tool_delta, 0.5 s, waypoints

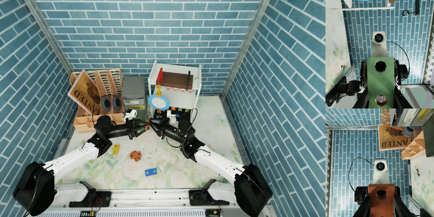R -54 600 409, -87 0 49, 0 100 -1, 34. L -76 600 386, 98 -1 19, -1 -100 -1, 33. Camera 894, 0 77 64, 100 -1 0

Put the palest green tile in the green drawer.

R500500500500500501517 L500501500500500500495
